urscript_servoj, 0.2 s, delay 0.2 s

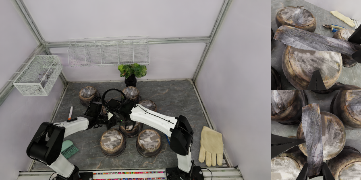R joints 56 108 99 -70 16 54, 263 2 156, 34 2 -94, 0 -100 -2, 26. L joints -22 94 46 0 50 25, 295 45 97, 9 -88 -47, -94 -24 26, 0. Camera -135 -46 893, 66 -1 -76, -5 -100 -2
servoj([0.9731, 1.8781, 1.7341, -1.2147, 0.2835, 0.9435]) # right
rq_move(182) # right
servoj([-0.3840, 1.6449, 0.8023, -0.0025, 0.8736, 0.4397]) # left
rq_move(255) # left

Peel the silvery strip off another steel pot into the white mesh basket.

servoj([0.9667, 1.9158, 1.7046, -1.2006, 0.2838, 0.9443]) # right
rq_move(202) # right
servoj([-0.3804, 1.6688, 0.7849, -0.0564, 0.8006, 0.4354]) # left
